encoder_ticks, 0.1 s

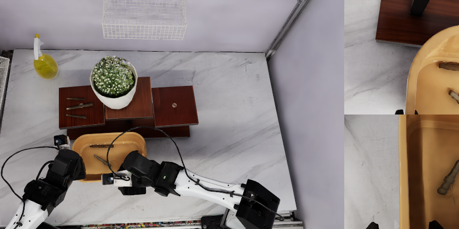R joints 61 90 58 -21 -10 -28, 167 65 115, 13 60 -79, 99 -1 16, 45. L joints -28 54 36 -37 -13 -30, 240 217 119, 58 -7 -81, 6 -99 14, 6. Camera -26 19 1145, 37 -13 -92, -9 -99 10
2740,3070,2709,1813,1934,1728,45,1729,2664,2454,1624,1905,1707,6

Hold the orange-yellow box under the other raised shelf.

2740,3070,2709,1813,1934,1728,45,1729,2665,2454,1624,1905,1707,0
